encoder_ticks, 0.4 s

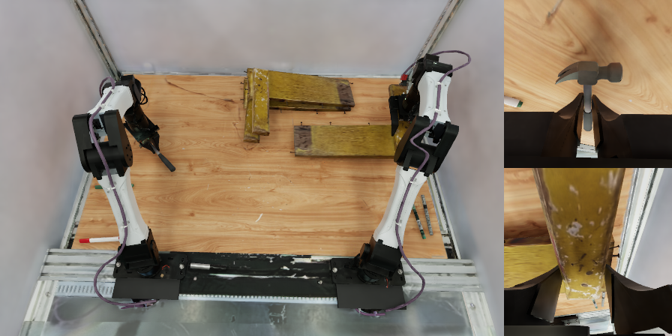R joints -18 143 137 -78 3 -14, 446 -473 68, 9 -10 -99, -9 -99 9, 58. L joints 11 125 97 -62 0 -33, 384 360 32, 0 0 -100, 69 -72 0, 10. Camera -179 6 934, 48 2 -88, 3 -100 -1
1838,3675,3611,1165,2085,1885,58,2170,3468,3154,1347,2046,1671,10

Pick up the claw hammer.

1840,3672,3624,1161,2098,1886,17,2168,3454,3171,1327,2046,1669,0
